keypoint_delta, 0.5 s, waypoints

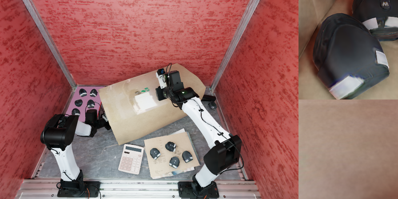R 63 583 550, -33 62 71, 91 1 42, 0. L -223 856 537, 64 47 61, 70 -4 -71, 36. Camera 878, 1 77 64, 100 -1 0

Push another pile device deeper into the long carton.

R500508502503509493503509493 L497499503491498514494495505
